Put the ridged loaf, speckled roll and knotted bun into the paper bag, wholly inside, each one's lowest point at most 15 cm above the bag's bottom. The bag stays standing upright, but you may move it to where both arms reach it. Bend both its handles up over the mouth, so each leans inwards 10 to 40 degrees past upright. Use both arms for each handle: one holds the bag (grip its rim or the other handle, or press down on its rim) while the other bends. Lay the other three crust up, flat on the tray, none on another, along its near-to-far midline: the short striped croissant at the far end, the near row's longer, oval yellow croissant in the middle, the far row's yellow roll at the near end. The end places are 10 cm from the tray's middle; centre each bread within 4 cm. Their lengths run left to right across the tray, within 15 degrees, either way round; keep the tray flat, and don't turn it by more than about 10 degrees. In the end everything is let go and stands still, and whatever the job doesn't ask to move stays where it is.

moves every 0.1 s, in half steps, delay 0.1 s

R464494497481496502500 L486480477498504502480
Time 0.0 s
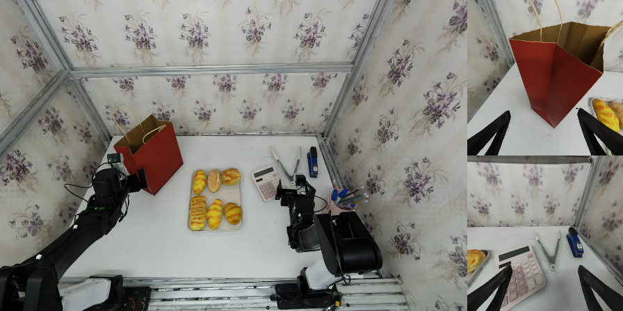C549 R564685380508512599600498492096 L410670381487537592599497515095

R430486492460492506500 L473462454494506501480
R384470489437488510500 L465438450489512502460
R367482483412490511500 L467424459487518504460
R362532468384492507500 L480414490479528504463
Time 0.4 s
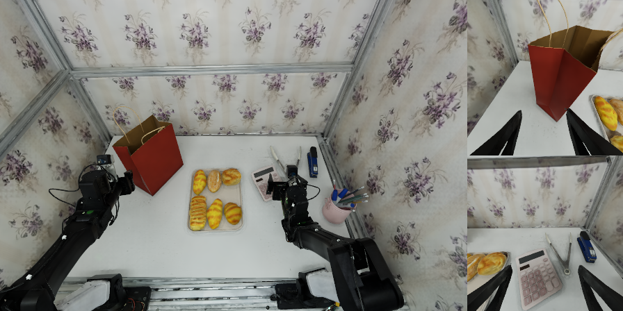C549 R550673381499520598600502500096 L404664375487539591599497515052

R355562450367490502500 L489418506470536506482
R347564439367490502482 L495418524462544507493
R345558430371490501482 L498426528456548505500
R352566423382492501491 L505452536452552505500
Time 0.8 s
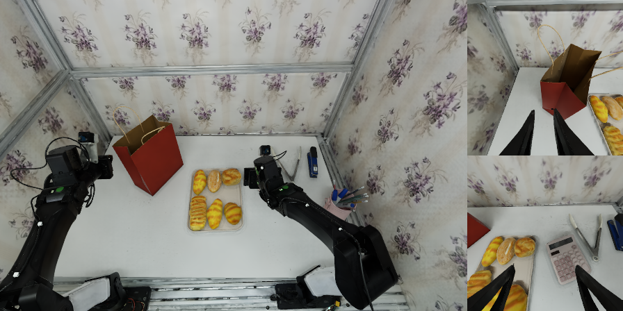C549 R525672383488561579599509508083 L398645380497547588600502502024

R372576417392494501500 L513474539452552505500
R390582417404496499500 L521506549451552502500
R391572425414496499500 L523524556451550502500
R385560434424494503500 L522532553454546503500
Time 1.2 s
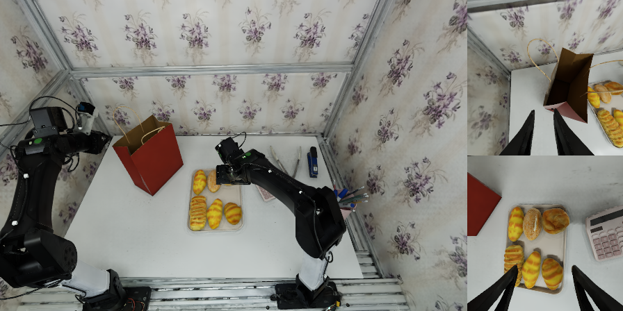C549 R500680378482590541598515509078 L397636393513563577598505479024

R382554440430494504500 L524534546457542502500
R401548443438494502500 L524528513467530500500
R417540445445496501500 L526522485476520497500
R459528449458498498500 L528518463481514494500
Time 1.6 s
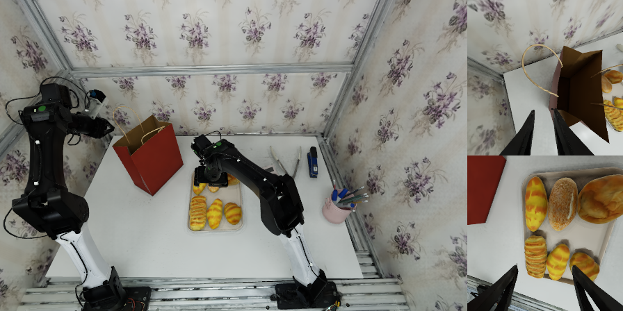C549 R482687376478596516597521509078 L395639405521573565594504465024

R486514456472500496500 L522500472491510496500
R507506463481500494500 L517494485496508497500
R505502475487500495500 L514494491498506498500
R502502480491500496500 L511494494
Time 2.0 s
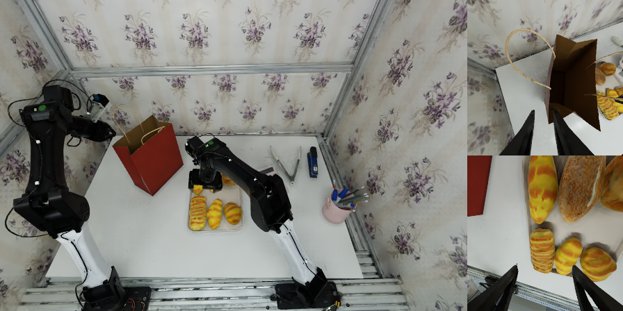C549 R476691372478598502597522507078 L397641401524578558592500461024

R499502484492500498500 L509498498
R499506485495500497500 L504500499
R498508489
R499508494
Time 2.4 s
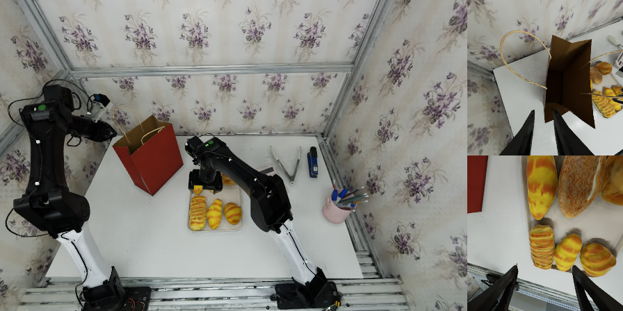C549 R477690370478598499597522506078 L399641401526578557591499459024

R500506500
hold
hold
hold
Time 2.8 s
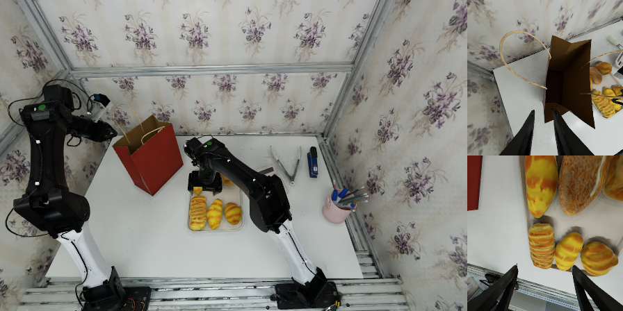C549 R476691369479598498598521506078 L399641401526578557591499459024

hold
hold
hold
hold
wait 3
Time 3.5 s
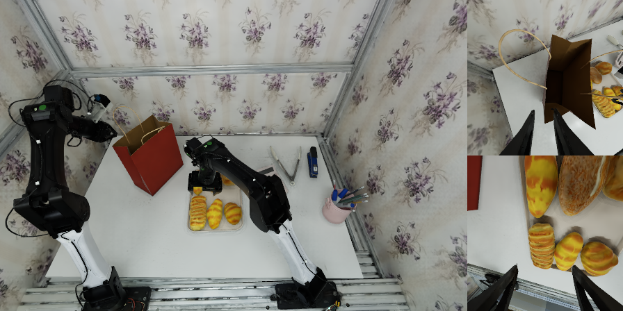C549 R476691369479598498598521506078 L399641401526578557591499459024

R484522511500498500500 L505520505491504504500
R469542520500496500500 L510542510482510509500
R468562518 L511558515480512510500
R475572505 L507576514475510511500
R478566496 L503578507478504508500
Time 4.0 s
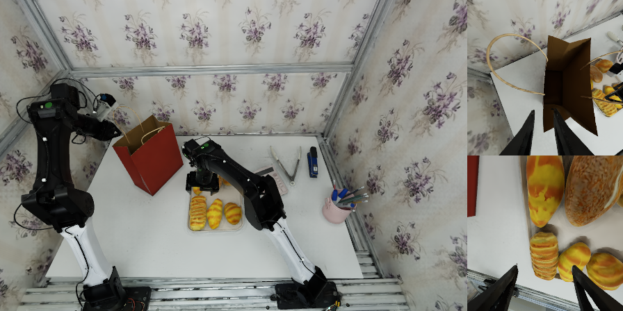C549 R473697372480598498598521506078 L402644403527580553589500454024

R479564494 L498568508484502507500
R477566493 L495550507491500506500
R479570494 L492520509499498506500
R485552485 L491500506503498507500
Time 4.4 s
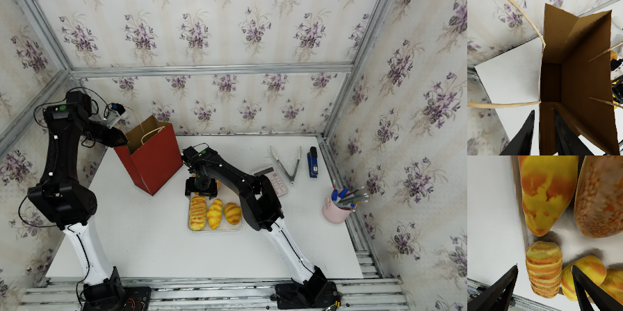C549 R471706372480598498598521507078 L403654404528585545588496453024

R491532476 L491496502
R495514466 L494498499501498504476
R496500460 L494498499499498504476
R495496462 L496498497499500504492
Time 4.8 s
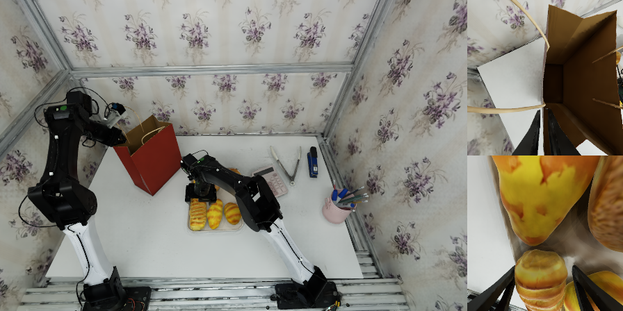C549 R470713370480598498598520507078 L402655405527585546588498453005

R495500462 L496496497
R496500471 L496494497
R499500473 L496496497
R501500474496498501462 L499480496
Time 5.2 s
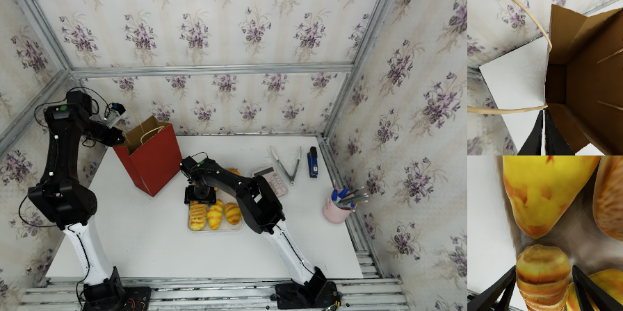C549 R470713368479598500598521507078 L402654405525585546588499453002

R499500473496498501462 L501468494500498498499
R498498477496496501479 L508470479498492498499
R498496477496498501485 L512494462493488496499
R498496477496498501485 L523516425489476496499
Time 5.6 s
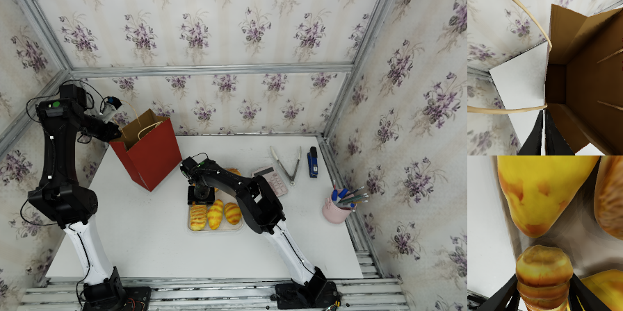C549 R470713368479598500598521507056 L402648403523584549589502454002

R498496477496498501485 L530498402498466498499
R499470484 L534474391510458500499
R501444494 L532466392514454501499
R502400498500500502490 L525478407512452500499
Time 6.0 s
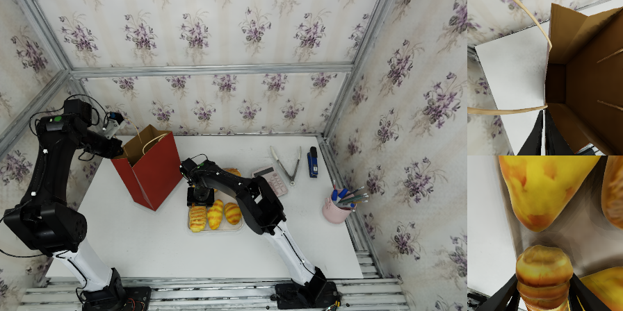C549 R470713366479598498597521508056 L408650384517587545594499466002

R501362506503502507490 L519494414509450498499
R515340509510516531490 L508514438505458497499
R531328508514530550490 L500524457505466497499
R543332509520544573490 L491532482504476499499
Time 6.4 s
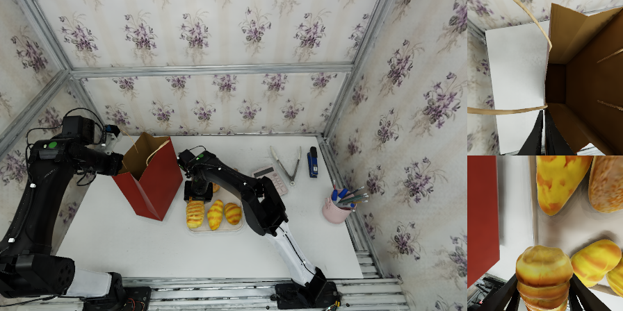C549 R470698363474597497596526506056 L413648367508586551599500483002

R534340533529554591490 L491536494504484499499
R521356547533560600490 L493524505504490499499
R507358555536560607490 L496510511506494499499
R500350559540558608490 L497498514506496499499
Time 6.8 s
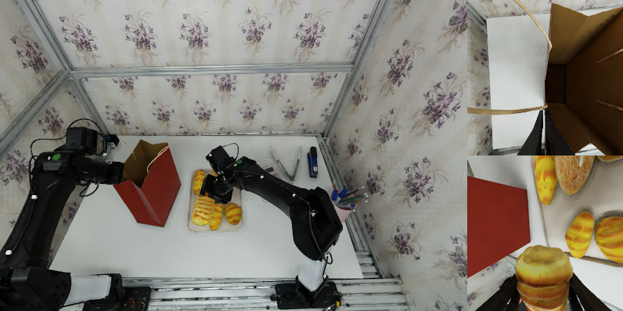C549 R482680359444582514580558484056 L413653364505586550599500490002

R502336560542558608490 L498498512506496499499
R498338559540550596490 L498500508504496499519
R501346557536542583490 L498500508505496497519
R501374555531530559490 L499502506502496498514
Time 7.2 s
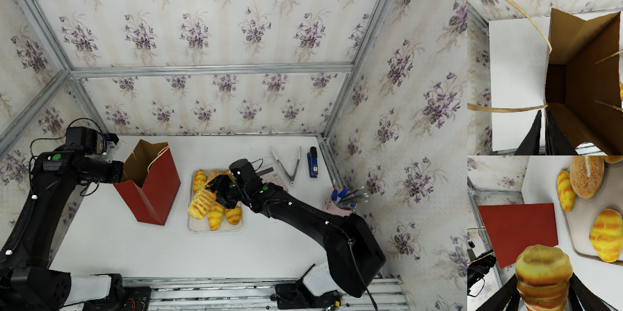C549 R484669359423551537545586475056 L413653365505586552600500491012

R502402549525522540490 L500504502
R504424544522516525490 L499476494500498498500
R507438536519514516490 L498448487502500500500
R509446535518512514490 L495426473516500499500
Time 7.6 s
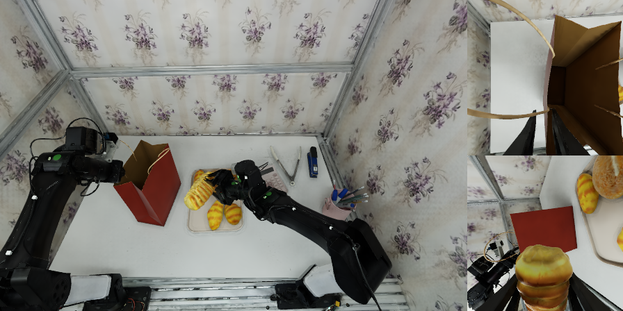C549 R482662361418537544529593476056 L412653365505585553600500492020

R510450533518512512490 L493418462529500498500
R507454526516510509490 L497450463521502498500
R505462517513506507490 L496474477511502498500
R502470511509502506490
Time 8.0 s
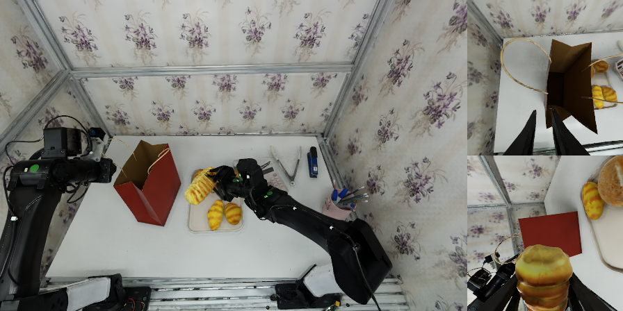C549 R484658365419532550525595479056 L412639360503576564600501493020

R501480506505500503490 L500514508495504497500
R497486504 L501514506494504499500
R496492499 L501512506496504499500
R496494499 L501510504
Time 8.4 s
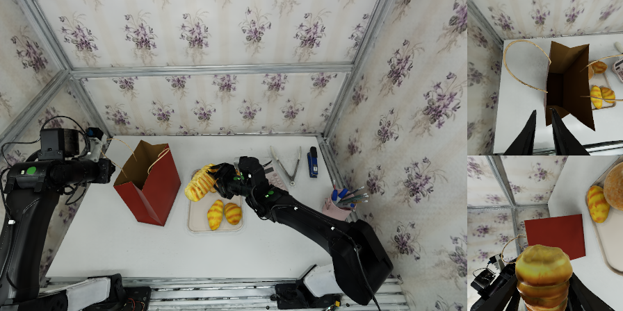C549 R484656366419529552523596482056 L412639360504576565600501493020

L502506502
hold
R498504498
R500506498
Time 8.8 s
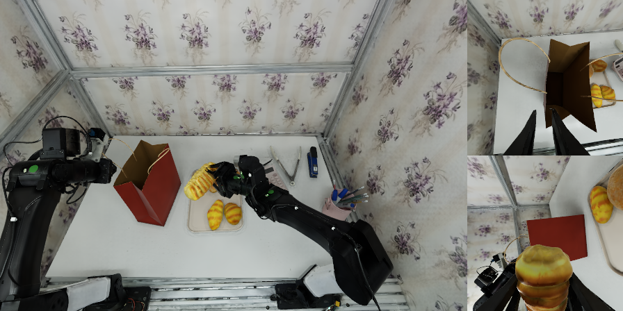C549 R484654366419528552522596483056 L412640360505577564600500492020

R500508498
R500508498
R500508498
R500508498
R502506500
R502506500
R500504500
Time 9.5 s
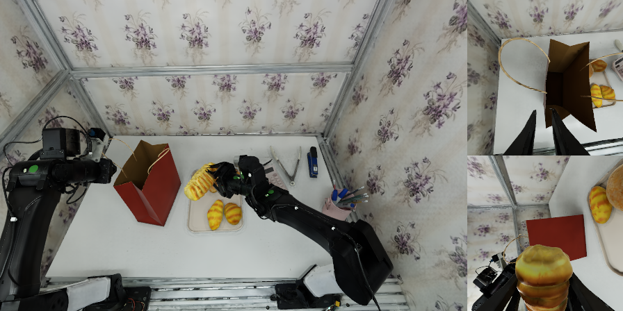C549 R484655366419529552523596483056 L412640360505577564600500491020

hold
hold
L527500475513510496540
L555500450526522493540
L590494416543536488535
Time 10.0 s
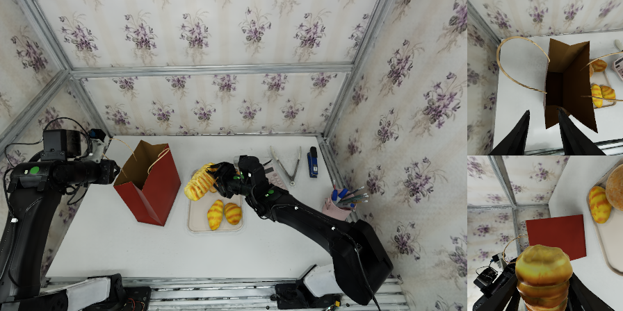C549 R484655366419529552523596483056 L413642359506576564600500490049

L618474399560548484515
L629472414560546475508
L631480437551540467500
L631492475532526453500
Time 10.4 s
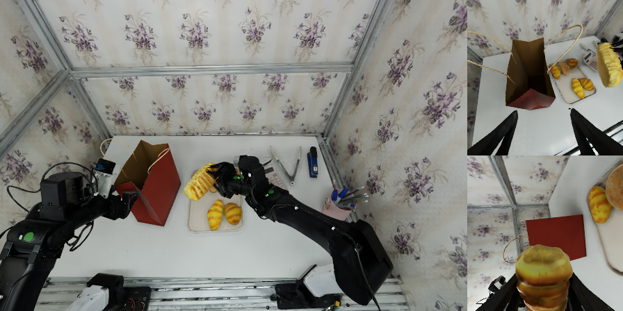C549 R484655366419529552523596483056 L431643341530557577594498465074

L628508503514512442500
L622508524503498433500
L622500535499492424500
L604488539498488428500
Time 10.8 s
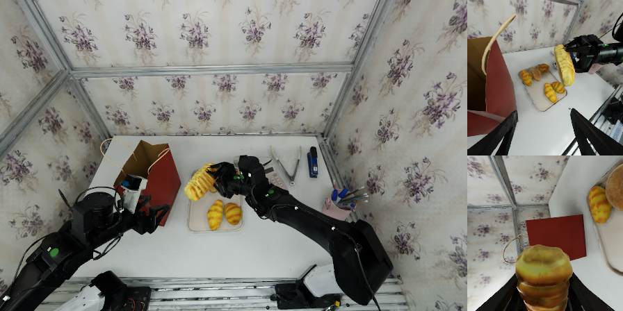C549 R484655366419529552523596483056 L454651337555545571584478449074

L590482538499488433500
L553464529504488450500
L527454518509490463500
L508454512509492475500
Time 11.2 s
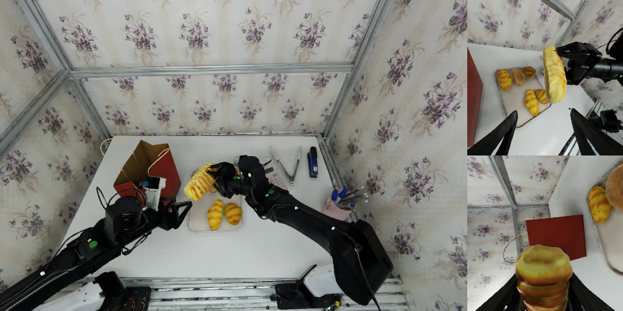C549 R484655366419529552523596483056 L468656342562536570577456454074

L501462504509494484500
L500476502506496491500
L498482500505496493500
L498488500503498496500
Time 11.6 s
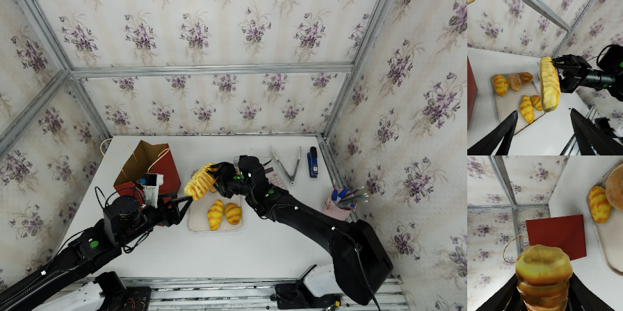C549 R484655366419529552523596483056 L468652343563529572575452454074

L498494500
hold
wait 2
L520500510
L543502521
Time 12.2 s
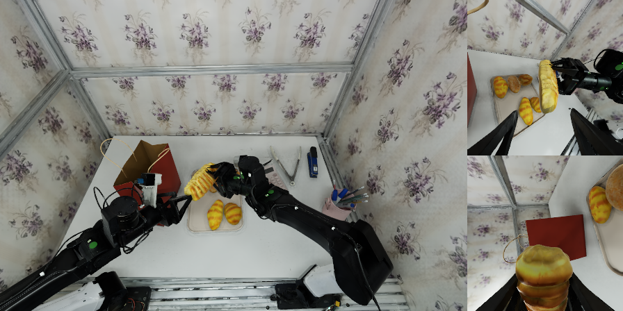C549 R484655366419529552523596483056 L468651343563528573574451454074

L553500531
L553498539
L543484541505498493500
L539468540510498490500
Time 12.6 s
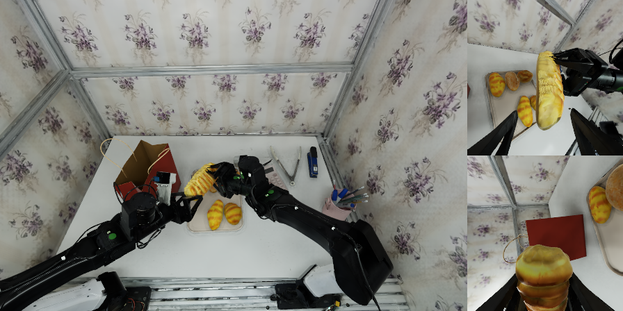C549 R484655366419529552523596483056 L475657347562534571577453456074

L529462530510500490500
L518464520508500491500
L508466510507500493500
L507470505505500493500
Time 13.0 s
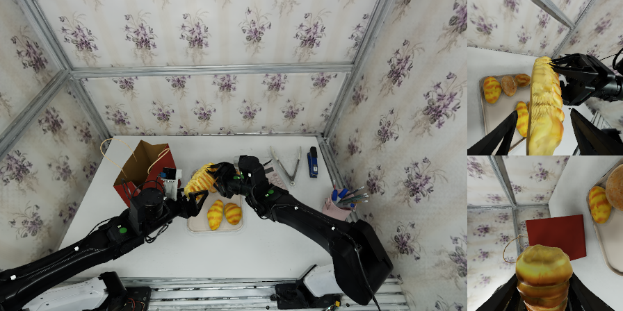C549 R484655366419529552523596482056 L479656350562531572576452455074

L505476505505500495500
L505478505
L505480505503500496460
L503488505502500498460
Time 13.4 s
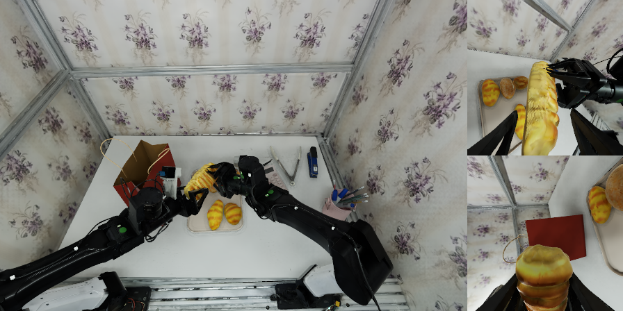C549 R484655366419529552523596482056 L479654351563528573575452454064

L502498502500500500460
L505496497500502498474
L505496497500504498481
L505496497500504498481
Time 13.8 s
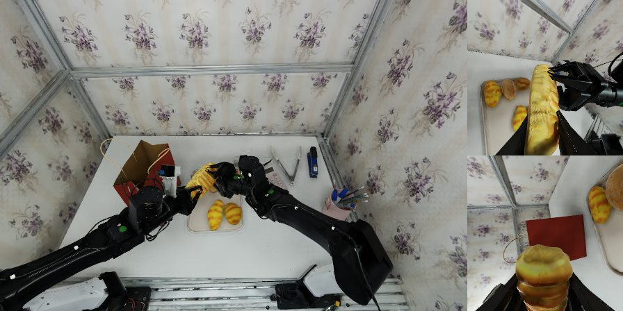C549 R484655366419529552523596482056 L479654352561529574576452456029

L505496497500504498481
L505496497
L505496497
L505496497
L505496497
L505496497
L505496497
L505496497
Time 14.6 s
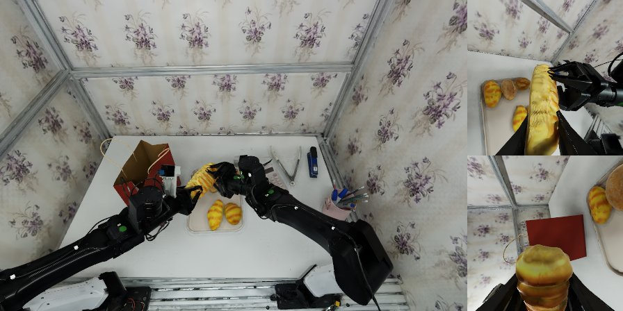C549 R484655366419529552523596482056 L479654352561529574576452456029

L505496497
L503496496
L503496496
L503496496
L503496496
L502496498
L502496498
L502496498
L502496498
L502496498
L502496498
L502496498
L502496498
L502496498
L502496498
R500502500500500500528 L502496498
R500500500500500500528 L502496498
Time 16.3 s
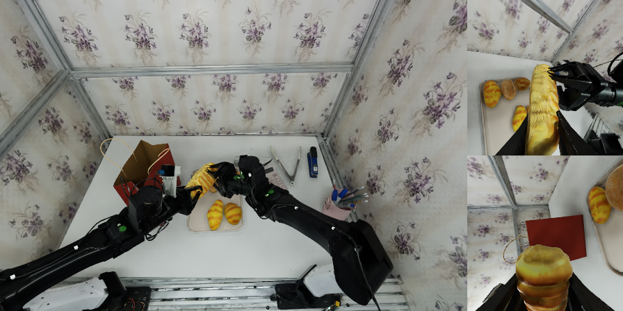C549 R484655366420529552523596482060 L479653352562528573575452455029

R530492482500500500519
R558482463 L484516509499488506490
R580476447500498498500 L479522514498486508490
R585472442503494496500 L474522519498482508490
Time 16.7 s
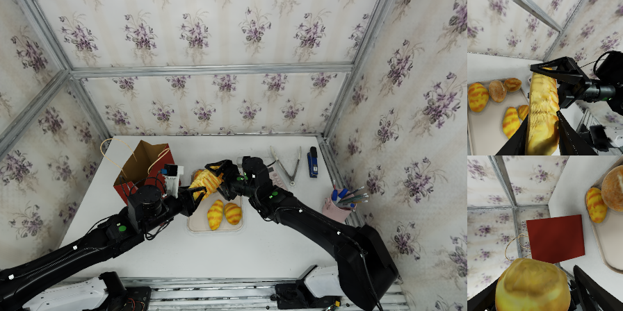C549 R489654364420529553522596482083 L483650349569525568569450449029

R559496461509478485500 L467490514504484513490
R535524478514464472500 L460456508509486518490
R514556501523444456500 L451408502516488524490
R500560512533428447500 L443370501523490527490
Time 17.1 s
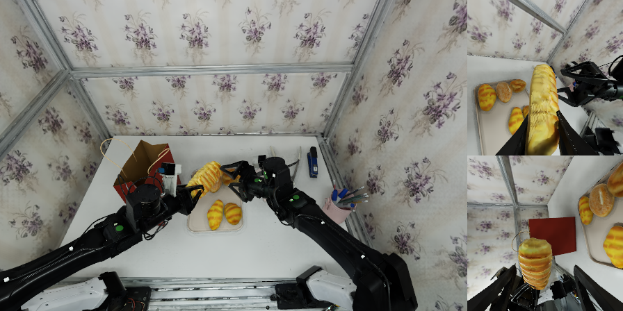C549 R500653361419532549530594488083 L480646350564526572574454451029

R494552517544416446500 L433384499522488531490
R493550513548408442500 L429416496517488538490
R496554509550404443500 L418466494510482543490
R501558506549404440500 L408490492507478544490
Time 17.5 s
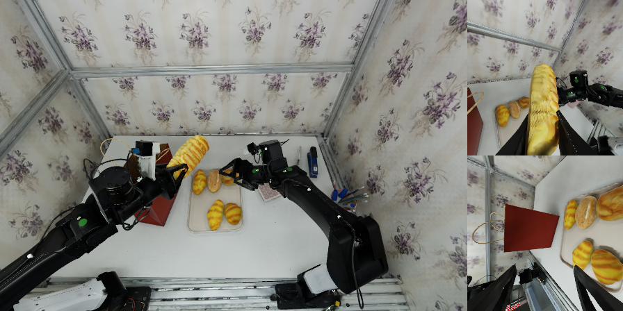C549 R500662370418551528556581518083 L471620349559516579579467448029

R509566506545404440500 L382506489508470542490
R515568507543406437500 L360504486512464543490
R520568514544408435513 L355506491508462540490
R523568517542410433513 L360512494502464539490
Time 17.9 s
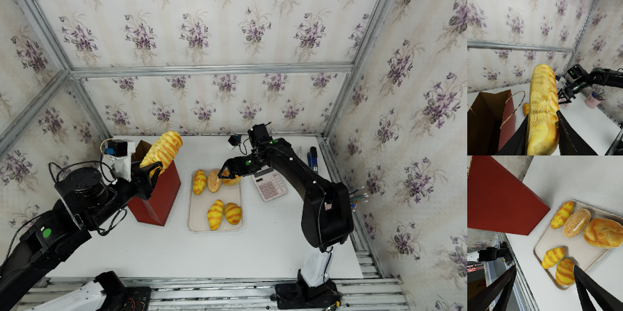C549 R499670377427568510560557556083 L456617348547518587588482456029

R523566519540410433507 L375534514481470535490
R522564521538410430500 L391554527461478533490
R527562528537412428500 L418570532450488525490
R530560535537414428500 L445580530445500518490
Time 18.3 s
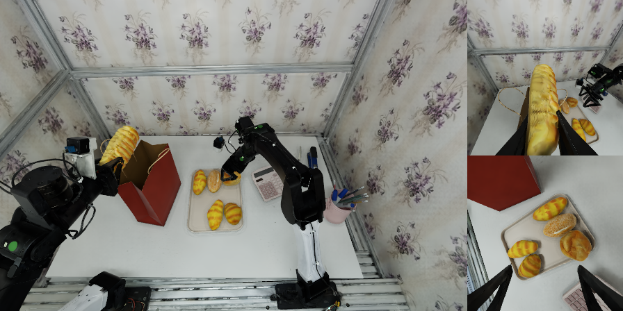C549 R500680387453588504539517590095 L428614350517523596599497483029

R533556539535416427500 L481572514455508511490
R533554539533418427500 L502552498471512504490
R532544533527430436500 L513530488483512503490
R530538522521442445500 L511518486490510500490
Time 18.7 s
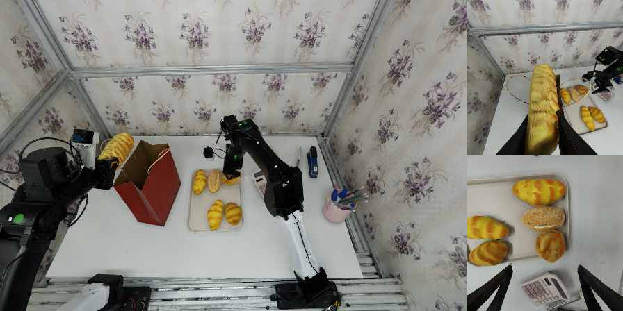C549 R501687397480597513502487599095 L422622355513542590599500485029

R525522507509462463500 L510514490492506500490
R518510500503476476500 L507512493494504499490
R511506494498488487500 L505508495
R507508487496492491500 L501504496
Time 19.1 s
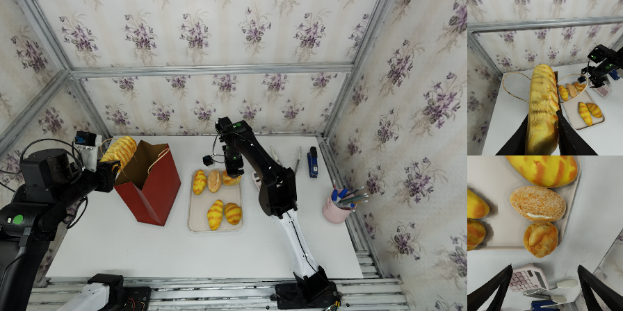C549 R504690401494598519481480596095 L423624354515544588599500483029

R506510483493496493500
R504510482491496494500
R502510482491498496500
R501508486495498497500
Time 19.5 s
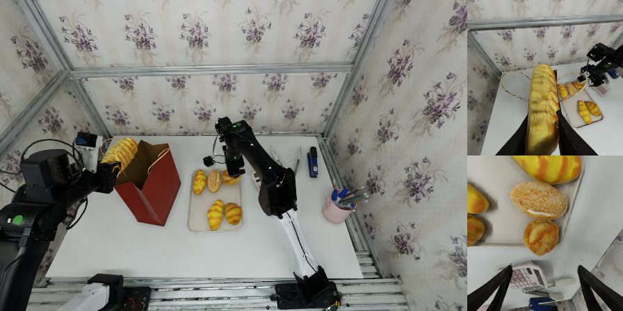C549 R505690400496598518478481596095 L423624353516545588598500482029

R498506491
R499502496
R498496502
R499494504
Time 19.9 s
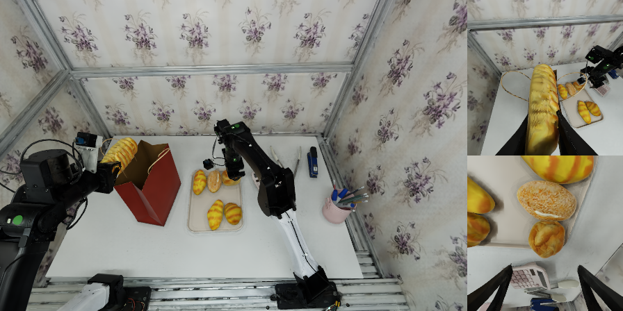C549 R505692398498599515477484596095 L423624353516545588598500482029

R499494504
R499494504
R500494502
R502494502
R502494500
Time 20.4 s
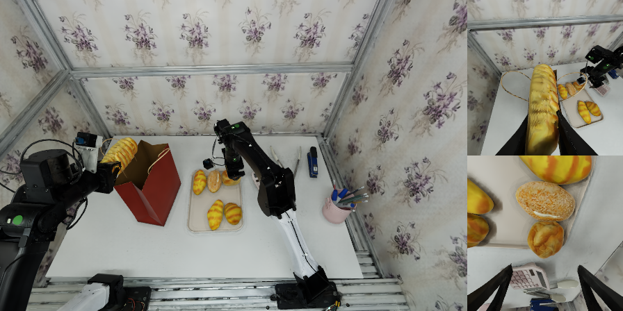C549 R504692399497599516477484596095 L423624353516545588598500482029

R502494500
R502494500
R502492500
R502492500
R502492500
R502492500
R502492500
R500494500
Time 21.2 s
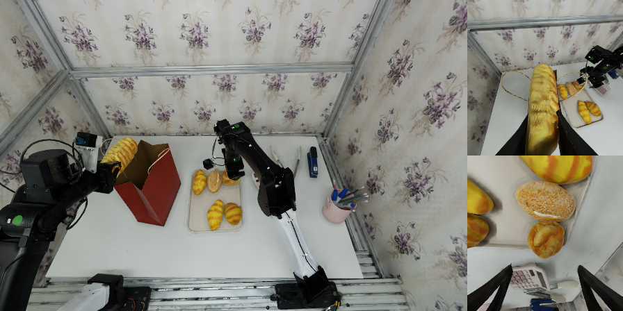C549 R504692399497599516477484596095 L423624353516545588598500482029

R500496500
hold
hold
hold
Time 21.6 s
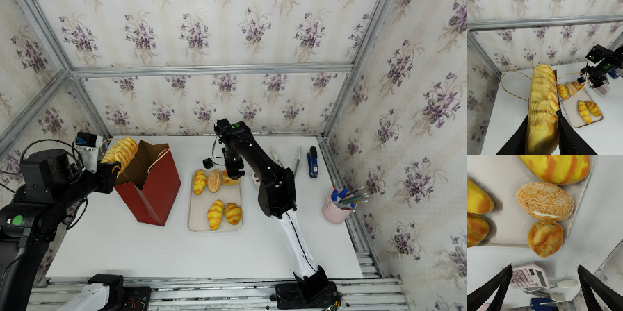C549 R504691399497599517477483596095 L423624353516545588598500482029

R497538505498504500500
R492574511
R491596515500506500500
R487596522504506503500
R484584529507506505500
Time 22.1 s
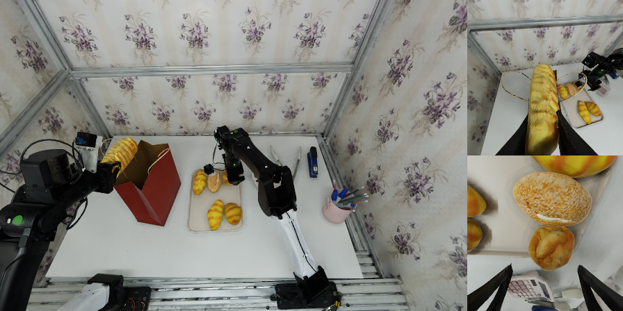C549 R505702398499599513478487597095 L423624353516545588598500482029

R483574535509504506500
R486556528505504503500
R491548516
R496544507 L503522515479500504490
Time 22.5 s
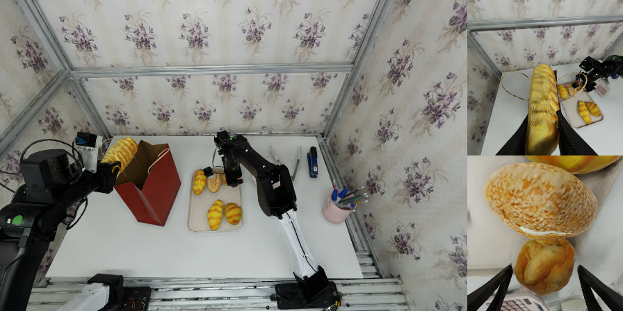C549 R503707401497598518479482596095 L423624353516545588598500482029

R500546502495502497500 L505542527460500508490
R500546500495502497500 L507572544434500513490
R500540500495502497500 L510616553409500516490
R502524500 L507642544402500519490
